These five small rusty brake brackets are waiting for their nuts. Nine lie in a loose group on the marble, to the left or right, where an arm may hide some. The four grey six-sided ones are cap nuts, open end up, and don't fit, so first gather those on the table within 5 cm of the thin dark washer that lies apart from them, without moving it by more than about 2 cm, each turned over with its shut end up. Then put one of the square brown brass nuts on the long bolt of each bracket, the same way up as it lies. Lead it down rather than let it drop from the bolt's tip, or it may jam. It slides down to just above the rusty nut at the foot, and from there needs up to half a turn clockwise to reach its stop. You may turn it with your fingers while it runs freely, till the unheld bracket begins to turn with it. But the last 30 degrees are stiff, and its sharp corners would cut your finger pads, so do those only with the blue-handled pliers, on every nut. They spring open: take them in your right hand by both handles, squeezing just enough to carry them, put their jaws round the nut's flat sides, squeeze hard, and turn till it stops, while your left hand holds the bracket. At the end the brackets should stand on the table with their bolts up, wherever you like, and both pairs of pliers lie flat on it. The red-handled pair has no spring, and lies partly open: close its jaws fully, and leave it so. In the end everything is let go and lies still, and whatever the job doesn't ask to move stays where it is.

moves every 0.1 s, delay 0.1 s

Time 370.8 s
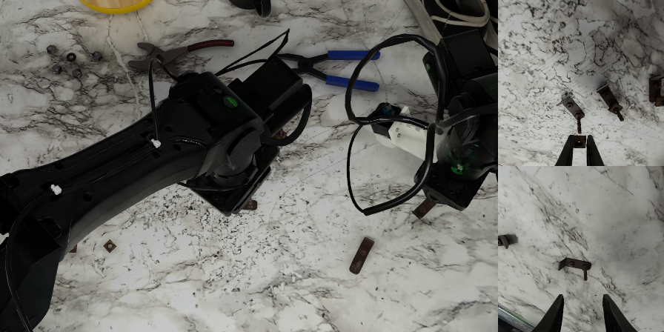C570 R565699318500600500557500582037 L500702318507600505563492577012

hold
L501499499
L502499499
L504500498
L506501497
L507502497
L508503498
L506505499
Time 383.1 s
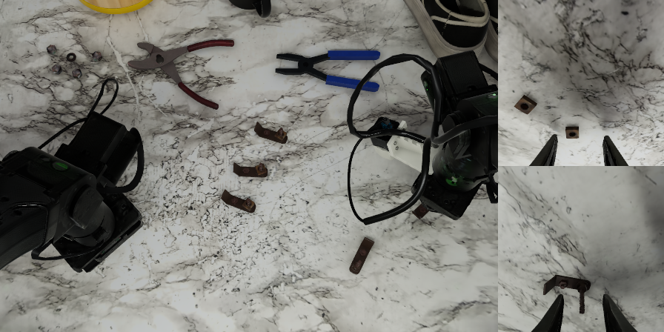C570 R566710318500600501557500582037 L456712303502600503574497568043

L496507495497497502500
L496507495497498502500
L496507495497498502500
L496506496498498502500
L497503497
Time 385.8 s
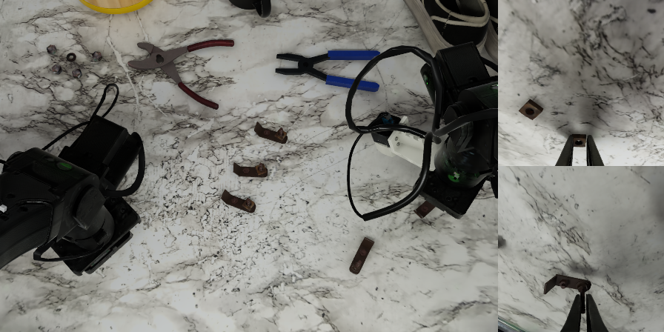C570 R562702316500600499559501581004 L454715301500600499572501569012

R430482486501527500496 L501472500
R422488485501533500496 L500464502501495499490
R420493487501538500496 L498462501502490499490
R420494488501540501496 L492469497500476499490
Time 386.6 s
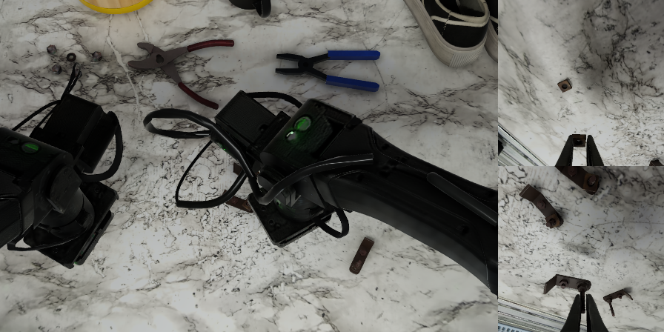C570 R511699305500600499591500542004 L450702301499600499538501593012

R449509492501529501496 L492489498502465499490
R472516496501521500496 L497492499501478499490
R483519501501514500496 L500493499501488499490
R489515505502509502496 L501493499501494499490
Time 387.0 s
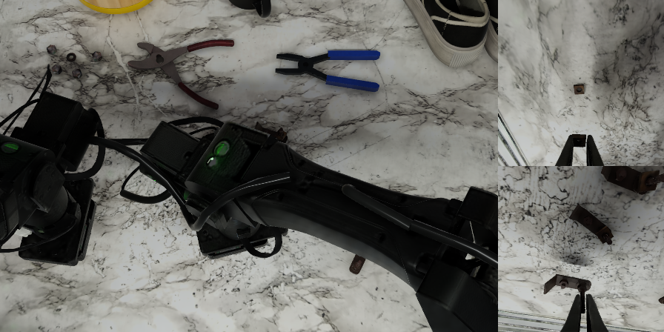C570 R500704301502600497597499522004 L447701301499600499511501599012

R491513506503506503496 L501493500501497499490
R492512505503504502496 L501493500
R492510505503502502496 L501493501
R491507506503502502496 L502494501
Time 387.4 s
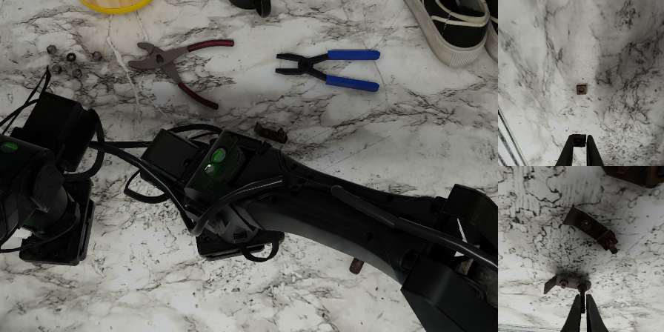C570 R500708302501600498598499519004 L447700300499600499509501600012

R492506505502501502496 L501496501
R493504504
R494503504
R494502504502501501522
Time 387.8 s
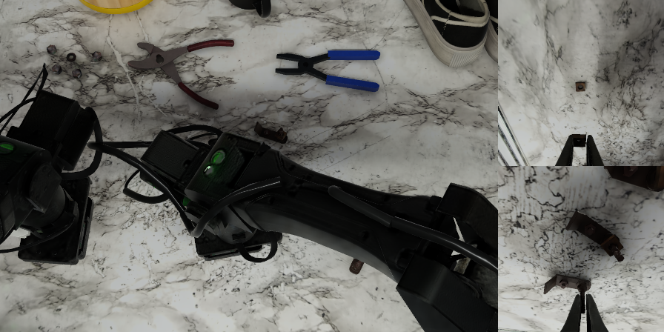C570 R499709302500600498598500519004 L448699300500600500508500600012

R494502504502501501522
R494502504502501501517
R495501504
R496500503
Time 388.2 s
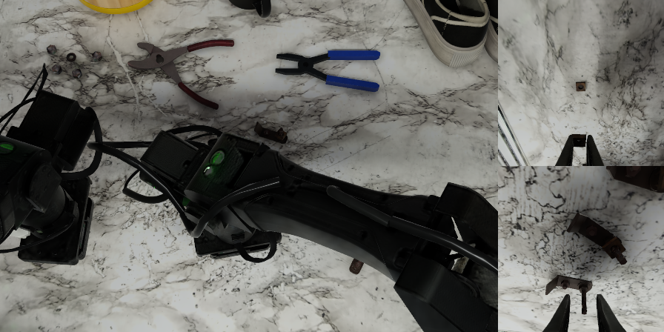C570 R499710302500600498598500518025 L448699300500600500508500600012

R496498503
R497498502
R497498502
R498494502
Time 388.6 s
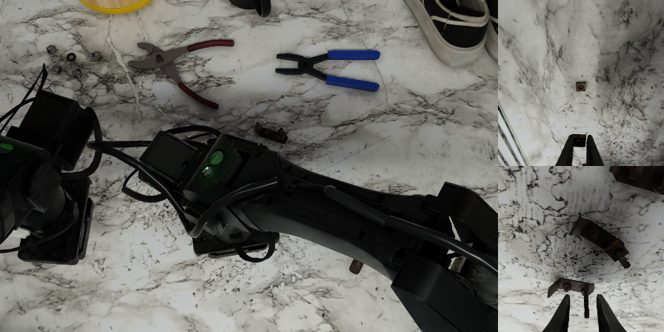C570 R498710302499600499598501517025 L448699300500600500508500600012

R499490502
R502480501
R506471498
R522469495499502498513
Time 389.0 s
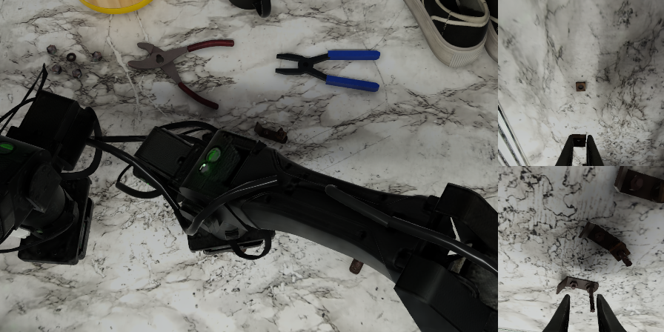C570 R496706303498600500598502518025 L448699300500600500508500600012

R537469493499504498513
R562475489500507499507 L511500503501504500490
R579481487500510499500 L521499505502508500490
R589488489500512500500 L546499511503518499490
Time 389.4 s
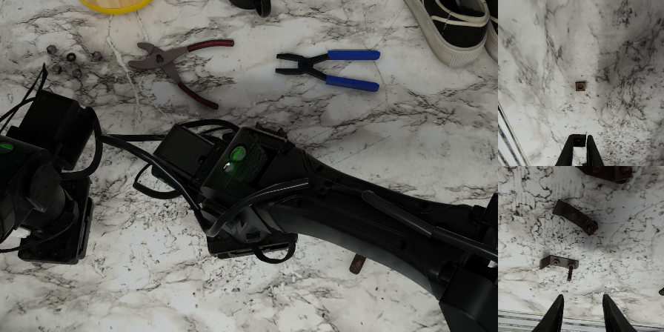C570 R511701299501600499599499513037 L449699301501600501511499599012

R584491492501512502500 L566501516503525498490
R579495492502511502500 L581502520504530497490
R574496491502509502500 L587502522505532496490
R557497492502505502500 L582502515505530496490
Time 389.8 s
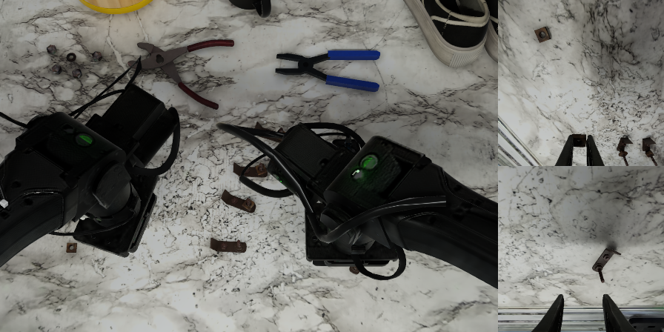C570 R538699296501600499600499497037 L473698306503600503541496591012

R542498494501502501500 L576503508504528496490
R524499495 L554508497503519498490
R514501495 L536512491501512499490
R509501494 L518514491500506500490
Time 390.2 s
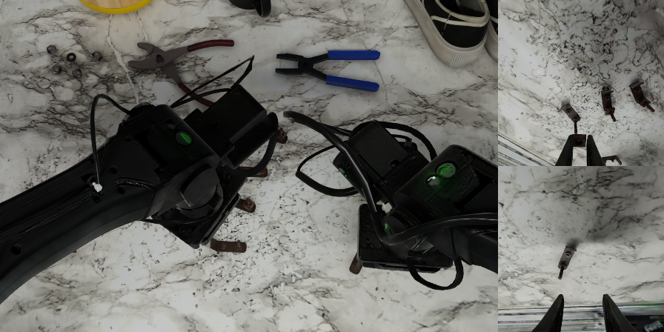C570 R547698295499600500600501493037 L493698307508599506561490579012

R508501495 L509515495
R508501494 L505513498
R508501494 L503513497
R507500496 L501513495
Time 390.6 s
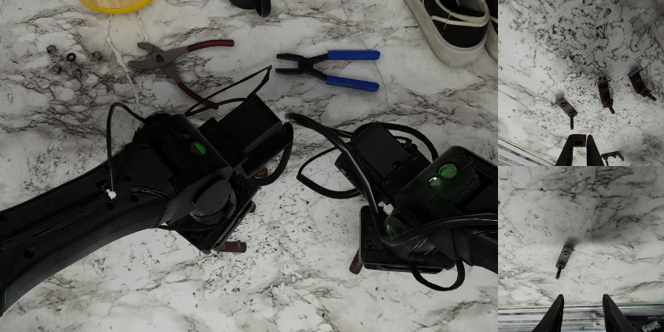C570 R548699294499600500600501494037 L495699307510599507562488578012

R504499498 L500512495498501502490
R503499499 L500512495498501503490
R501500498 L500512494498501503490
L500511495
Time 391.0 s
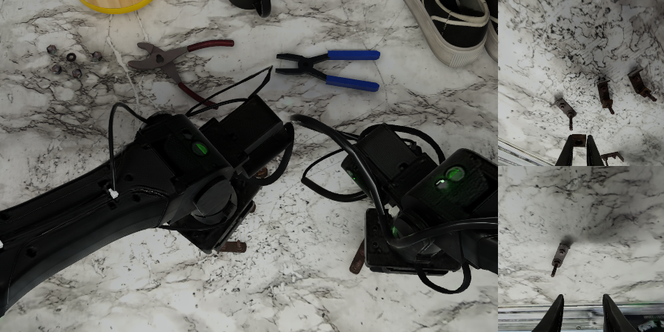C570 R549698294499600500600501495037 L495700306509599506563490577012

L499506497
hold
hold
hold
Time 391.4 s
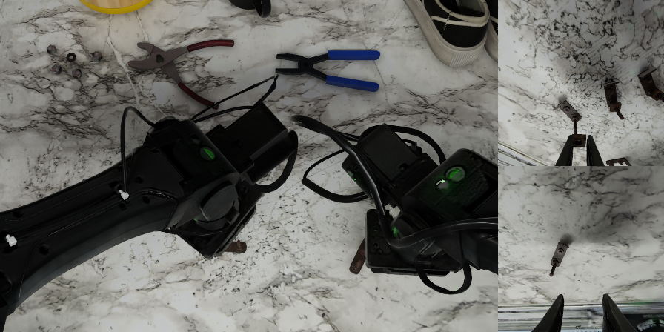C570 R549698294500600500600500495037 L495702305508600505563491577012

L501500499
L502501498
L505501496
L507502494
L508503492
L508503493
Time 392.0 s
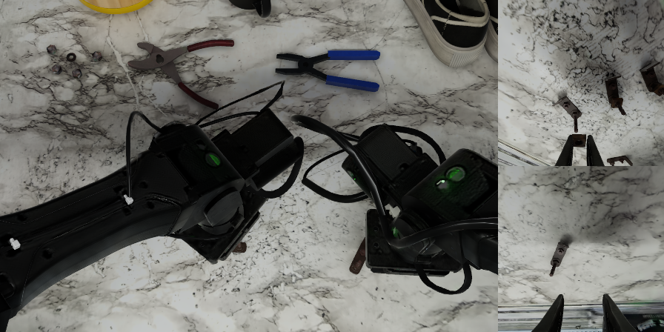C570 R549698294500600500600500495037 L497702303508600505564491577012

L505502496
L504503498
L503504498
L502506499
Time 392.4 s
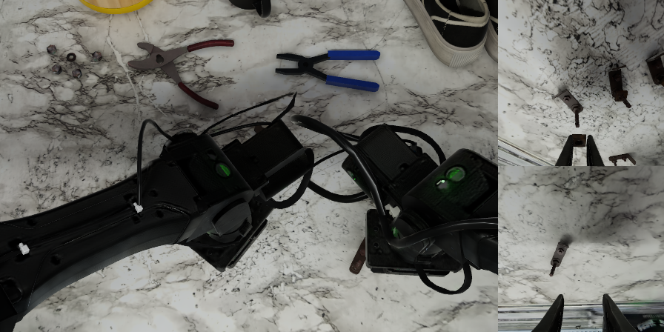C570 R549698294500600500600500495037 L499703302508600505563491577012

L500507500
L499507501
L499505501
L500503501
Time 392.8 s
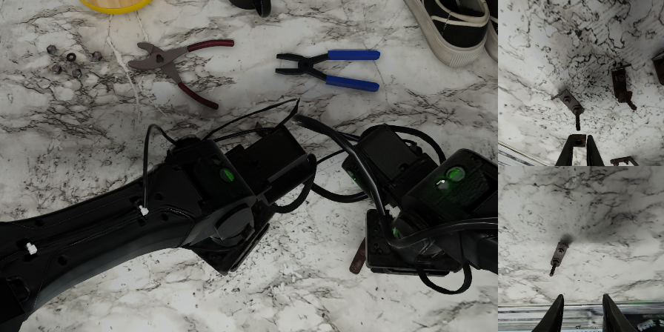C570 R549698294500600500600500495037 L499705301508600505563491577012

L500502501
L499501501
L499501501
L498501501
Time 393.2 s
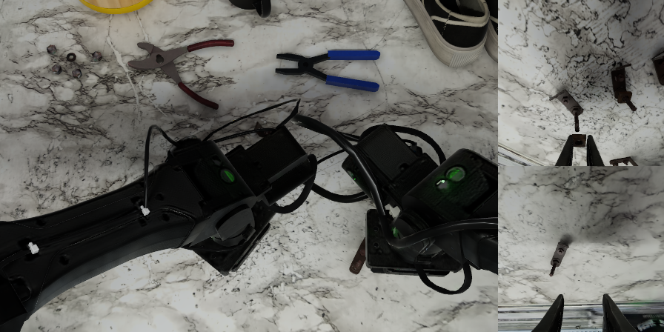C570 R549698294500600500600500495037 L500705301508600505563491577012

L498501501
hold
hold
hold
L499504499
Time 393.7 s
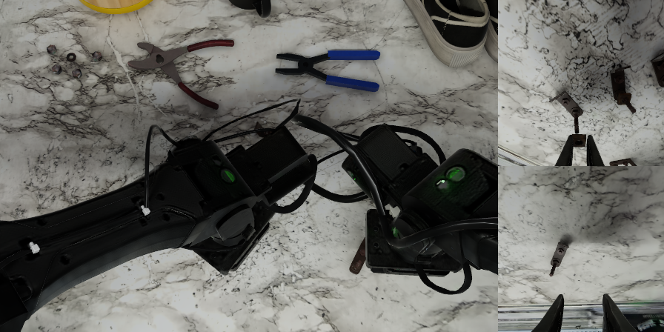C570 R549698294500600500600500495037 L499705302507600506563491577012

L498506499499500501490
L499507499
L500507500498500502490
L500507500
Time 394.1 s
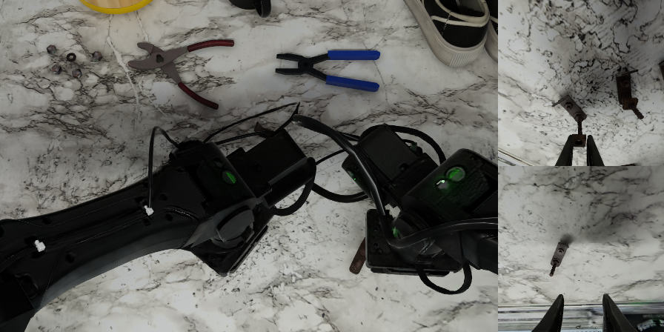C570 R549698294500600500600500495037 L499706301506600505563492577012

L499508499498500502490
L500500500500500500490
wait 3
L500498500
L501496501501500499490
L501493501502500498490
L502489502502500497490
L503485502503500496490
L503481502504500494490
L498479508503500495490
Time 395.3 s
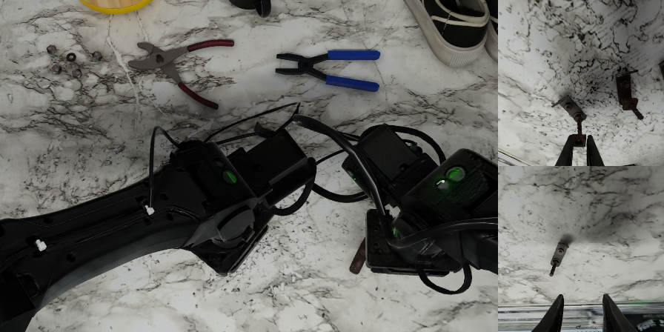C570 R549698294500600500600500495037 L499706301507600505563492577012

L493478514502500497490
L489480516
L489479516499501500490
L496485508
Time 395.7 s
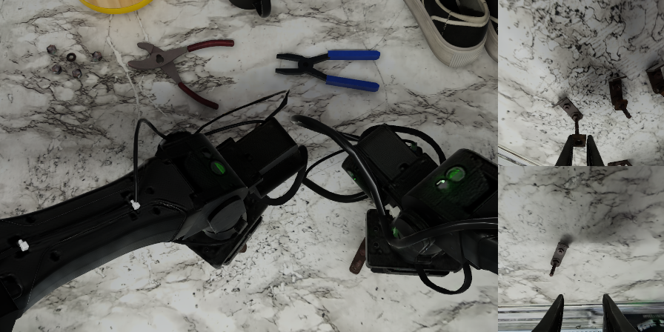C570 R549698294500600500600500495037 L496703304507600506562491578012

L503491499
L504498496
L502500497
L502500497
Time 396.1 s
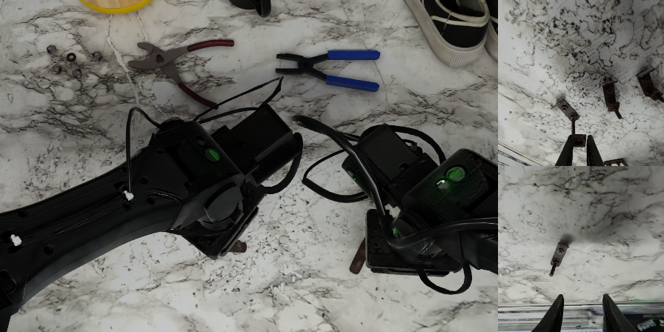C570 R549698294500600500600500495037 L496702305507600506562491578012

L502500498
L503499499
L503499499
L503499499
L503499499
L502499499
L502499499
L501499499
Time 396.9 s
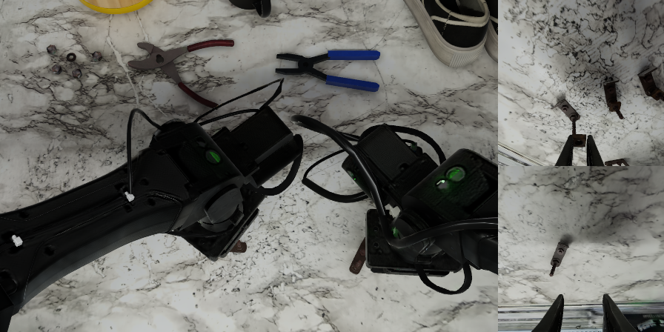C570 R549698294500600500600500495037 L496702305507600506562491578012

hold
hold
hold
hold
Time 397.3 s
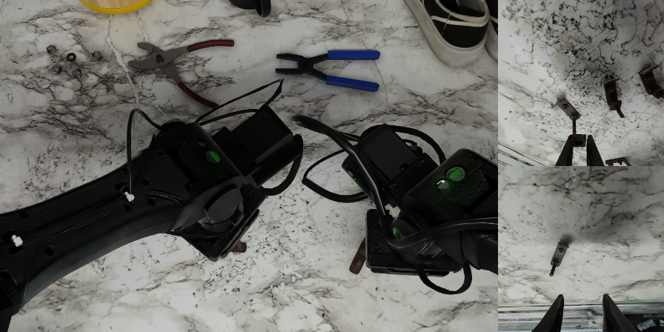C570 R549698294500600500600500495037 L496702305508600505563491577012

hold
L501499499
L503499497
L506500494
L507501493
L507501494
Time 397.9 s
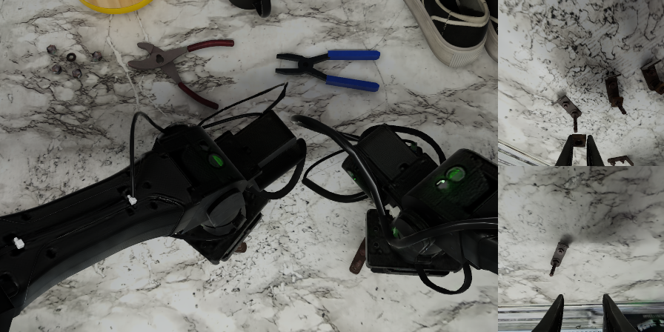C570 R549698294500600500600500495037 L498702303508600505565491576012

L505503495
L505505496500497500490
L503507497500497500490
L502508499500497501490
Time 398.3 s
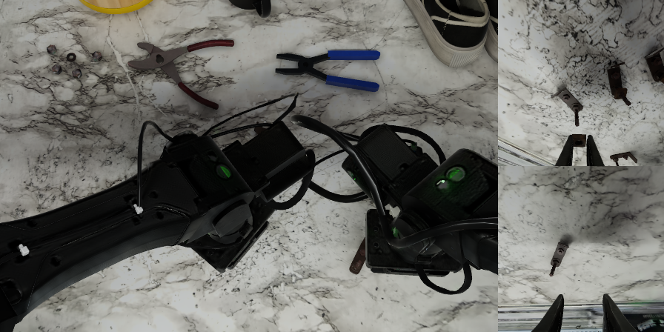C570 R549698294500600500600500495037 L499703301509600505565491575012

L500507501500497501490
L500507501500497501490
L500505501500497501490
L500505501500497501490
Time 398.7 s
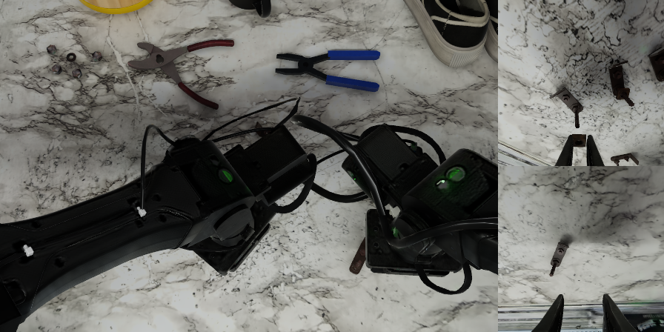C570 R549698294500600500600500495037 L500704301509599505565490576012

L500504501500497501490
L500504501
L499504501
L499504500
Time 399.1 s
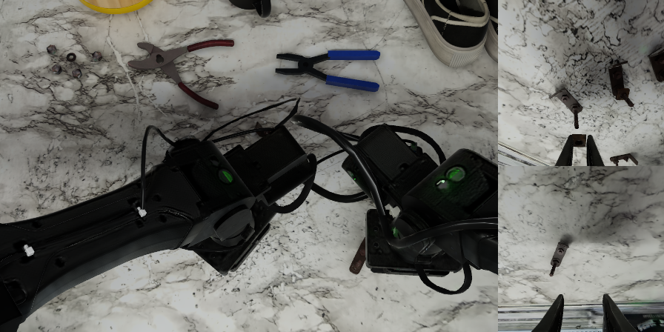C570 R549698294500600500600500495037 L500704301509599505564490576012

L499503500
hold
hold
hold
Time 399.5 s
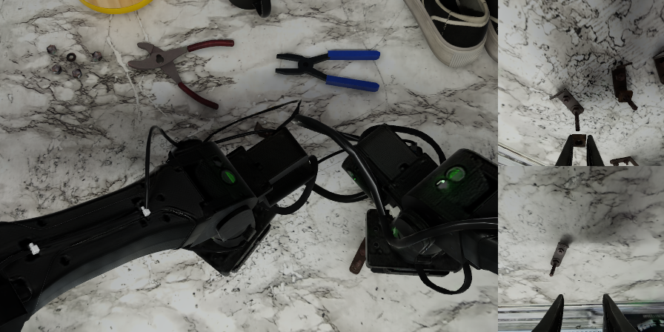C570 R549698294500600500600500495037 L500705301508600505563491577012

hold
L498499503
L497497504
L497497504
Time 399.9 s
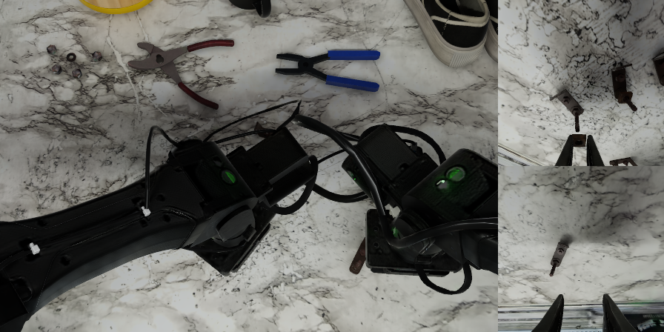C570 R549698294500600500600500495037 L500705301508600505563491578012

L497496504
L498498503
L499499502
L499500501
L500501501
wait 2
L499500502
L499499502
hold
L498498502
L498496503
L497495503
L497495503
L498496502
